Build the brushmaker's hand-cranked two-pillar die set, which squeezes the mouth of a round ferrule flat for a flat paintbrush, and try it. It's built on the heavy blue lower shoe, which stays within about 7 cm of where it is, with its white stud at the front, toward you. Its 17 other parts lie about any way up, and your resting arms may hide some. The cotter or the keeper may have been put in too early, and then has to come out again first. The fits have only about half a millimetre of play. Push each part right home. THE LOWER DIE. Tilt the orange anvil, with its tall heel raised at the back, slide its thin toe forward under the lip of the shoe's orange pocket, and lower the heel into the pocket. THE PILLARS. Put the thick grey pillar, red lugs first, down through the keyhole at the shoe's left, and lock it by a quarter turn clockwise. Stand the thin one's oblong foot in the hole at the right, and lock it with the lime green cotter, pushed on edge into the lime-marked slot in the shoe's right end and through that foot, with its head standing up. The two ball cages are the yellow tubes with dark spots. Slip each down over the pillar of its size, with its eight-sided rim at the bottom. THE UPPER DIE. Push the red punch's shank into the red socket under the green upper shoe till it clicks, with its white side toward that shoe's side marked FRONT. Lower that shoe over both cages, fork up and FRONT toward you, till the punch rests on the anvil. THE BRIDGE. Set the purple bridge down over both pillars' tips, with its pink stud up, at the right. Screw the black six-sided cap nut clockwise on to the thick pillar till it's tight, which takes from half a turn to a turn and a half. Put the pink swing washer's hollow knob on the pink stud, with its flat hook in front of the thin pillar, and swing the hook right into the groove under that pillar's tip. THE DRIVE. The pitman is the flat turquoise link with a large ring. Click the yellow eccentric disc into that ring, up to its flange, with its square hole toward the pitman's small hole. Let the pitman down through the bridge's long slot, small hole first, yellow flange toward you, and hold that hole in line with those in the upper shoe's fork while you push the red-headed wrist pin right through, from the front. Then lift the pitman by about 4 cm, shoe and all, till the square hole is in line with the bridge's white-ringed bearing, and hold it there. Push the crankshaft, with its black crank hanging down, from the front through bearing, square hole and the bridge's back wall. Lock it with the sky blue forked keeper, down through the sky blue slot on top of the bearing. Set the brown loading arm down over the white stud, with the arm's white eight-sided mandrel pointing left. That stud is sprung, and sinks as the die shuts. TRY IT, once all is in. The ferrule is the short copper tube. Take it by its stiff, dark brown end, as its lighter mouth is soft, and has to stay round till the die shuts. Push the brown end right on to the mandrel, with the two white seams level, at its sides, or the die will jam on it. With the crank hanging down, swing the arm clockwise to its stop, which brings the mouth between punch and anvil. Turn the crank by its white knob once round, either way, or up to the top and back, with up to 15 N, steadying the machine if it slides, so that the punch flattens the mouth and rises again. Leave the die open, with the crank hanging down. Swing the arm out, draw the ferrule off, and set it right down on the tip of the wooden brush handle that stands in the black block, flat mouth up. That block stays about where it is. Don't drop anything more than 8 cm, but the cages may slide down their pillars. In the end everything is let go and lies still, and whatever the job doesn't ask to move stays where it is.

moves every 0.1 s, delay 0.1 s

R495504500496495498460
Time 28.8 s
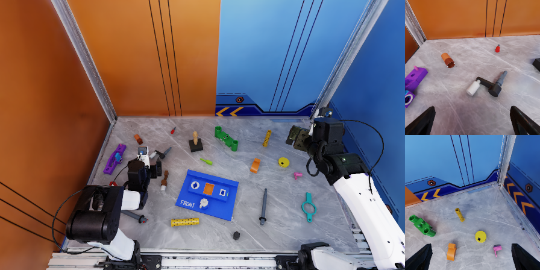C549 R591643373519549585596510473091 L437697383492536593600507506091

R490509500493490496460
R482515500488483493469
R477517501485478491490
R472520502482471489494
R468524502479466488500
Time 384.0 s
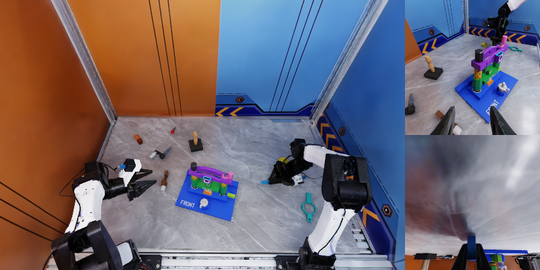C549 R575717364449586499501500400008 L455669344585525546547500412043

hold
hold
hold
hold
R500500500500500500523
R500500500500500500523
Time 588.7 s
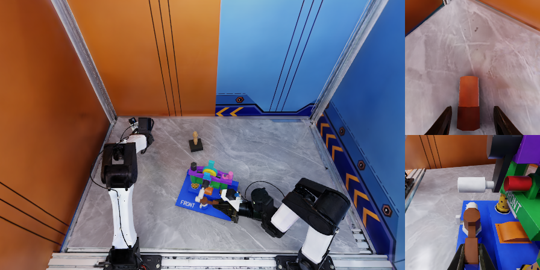C549 R510704334407525527527499596014 L415714426458570558581499559052

L500504496
L501504497
L501503497
L500502498
L500502498
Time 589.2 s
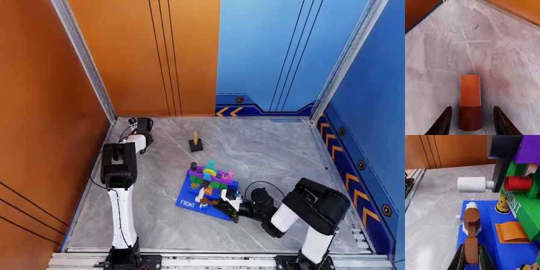C549 R510704334407525527527499596014 L415715425459571557581500558052

hold
hold
hold
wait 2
L500499500501500500495
L500499500501500500495
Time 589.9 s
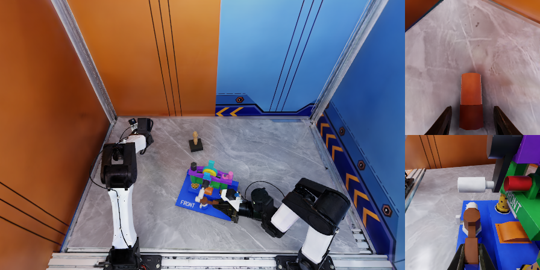C549 R510704334407525527527499596014 L415716425459572556581500558051

L500499501501500500490
L500496503502500500490
L500495503502500500490
L500496503502500500490
L500496503502500500490
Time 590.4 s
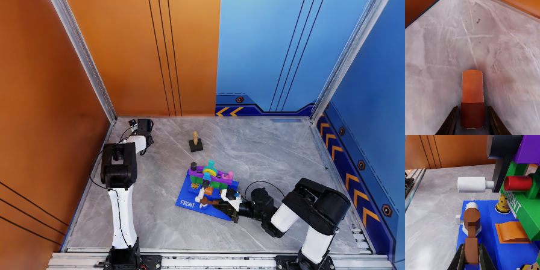C549 R510704334407525527527499596014 L415717424459572556581501558034

L500496503501500500490
L500497502501500500490
L500497502501500500490
L500497502501500500495
L500497502501500500495
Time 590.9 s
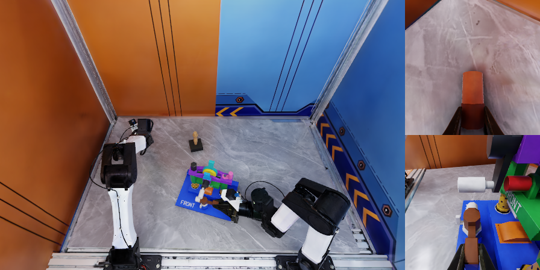C549 R510704334407525527527499596014 L415716424459572556581500558025

L500497502501500500495
L500497502501500500505
L500497501
L500498501
L500498501
L500498501
L500498501
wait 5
L500494498498500500500
L500489496497500500500
L500480491496498500500
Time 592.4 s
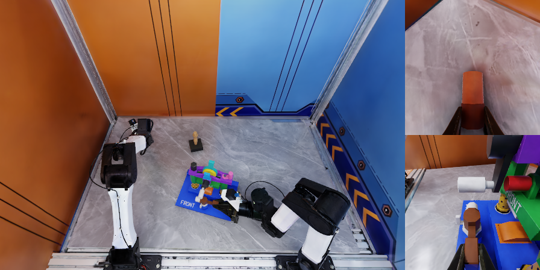C549 R510704334407525527528499596014 L415716425459572557581500558025

L500473487495496499500
L507472468490488498500
L513471453487481496500
L519477432483475498500
L524484418480472501500
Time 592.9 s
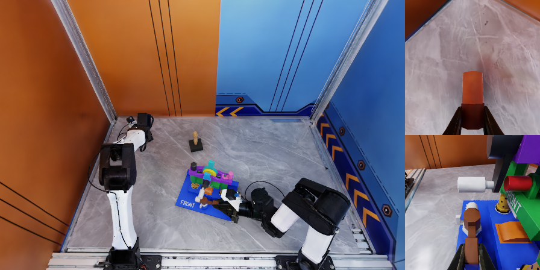C549 R510704334407525527528499596014 L417708418457577547576502565025

L521486407479470506500
L515484401479469511500
L507478399481470518500
L502473397482472523500
L497481402482478527500
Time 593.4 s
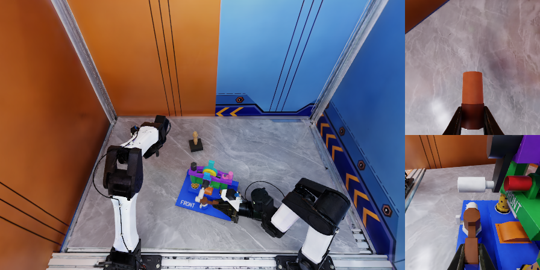C549 R510704334407525527528499596014 L428703396446582521556516582025

L494490410482483529500
L489507426482489526500
L487520441483494521500
L486526457485497516500
L486530467485499513500
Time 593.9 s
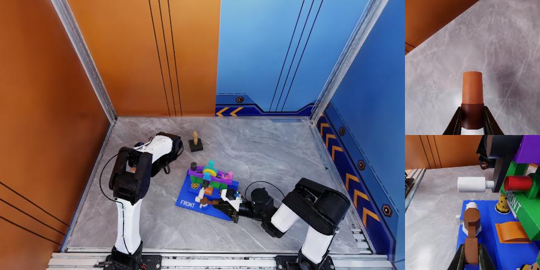C549 R510704334407525527528499596014 L432705368427568496534540585026

L488524477488500510500
L489517482490501509500
L491507485492501508500
L491502486492501508500
L491500485492501508500
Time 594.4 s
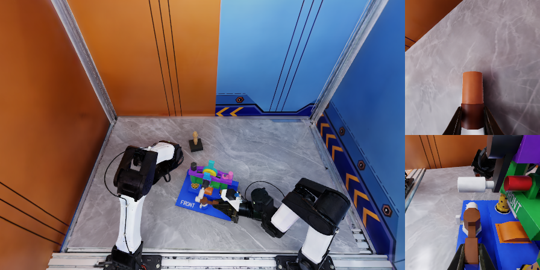C549 R510704334407525527528499596014 L430714364425566492531546583026

L491499485491501508500
L491499484491501508500
L491499484491501508500
L491499484491501507500
L494497487492501505500
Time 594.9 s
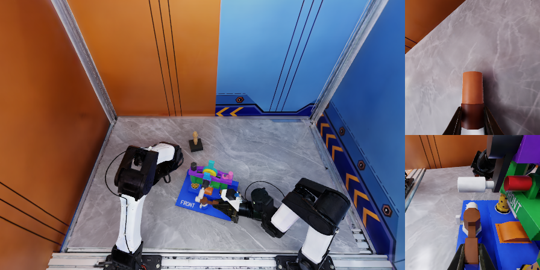C549 R510704334407525527528499596014 L429715364423564492530547583026

L496495492494500503500
L498496495497500502500
L500498497
hold
hold
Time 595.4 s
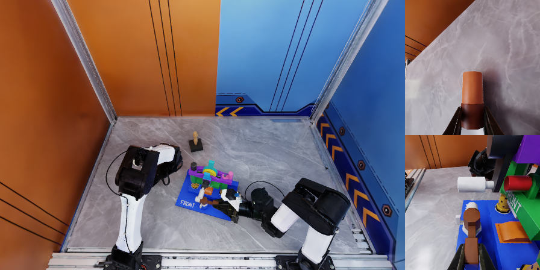C549 R510704334407525527528499596014 L427714360420559488528554580026

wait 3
L501502502
L501504502
L501505502
L501506502
L501506502
L501507503
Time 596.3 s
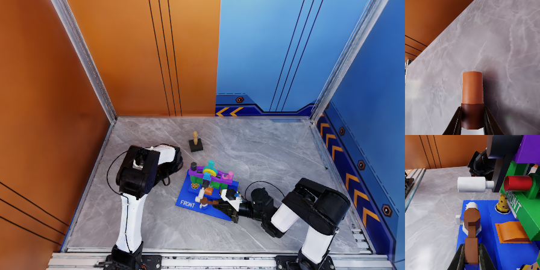C549 R510704334407525527528499596014 L427714360420558487528555579026

L501507503
L501508503
L501506502
L501505502
L501505502
